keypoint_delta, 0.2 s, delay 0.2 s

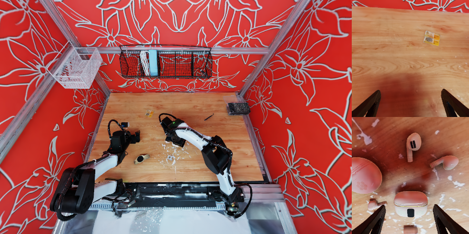R 5 819 291, 0 100 1, 93 1 -38, 74. L -293 794 354, 6 55 83, 100 -7 -2, 95. Camera 850, 1 86 51, 100 -1 0

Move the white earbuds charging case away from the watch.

R500518501498501495507497495 L500500500
